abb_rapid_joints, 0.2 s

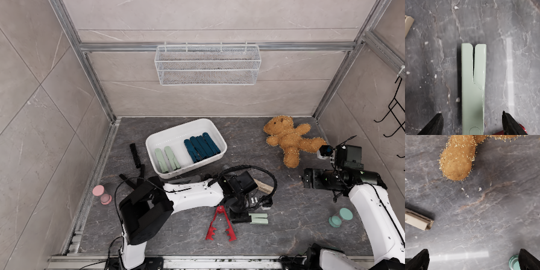R joints -12 63 51 -49 -3 -7, 265 -352 167, 48 -4 -88, -8 -100 0, 91. L joints -61 109 72 -31 13 28, 175 -94 74, -2 -45 -89, -100 2 1, 59. Camera -111 65 879, 64 0 -77, 0 -100 -1
T_ROB_R: MoveAbsJ [-11.7,63.0,50.7,-48.9,-3.5,-6.7], vmax, fine, tool0;
T_ROB_R: g_MoveTo 91.2;
T_ROB_L: MoveAbsJ [-61.1,108.7,72.4,-30.7,13.1,28.0], vmax, fine, tool0;
T_ROB_L: g_MoveTo 58.7;

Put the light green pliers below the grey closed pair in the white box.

T_ROB_R: g_MoveTo 91.3;
T_ROB_L: MoveAbsJ [-61.5,111.1,73.0,-29.4,13.2,27.9], vmax, fine, tool0;
T_ROB_L: g_MoveTo 59.8;
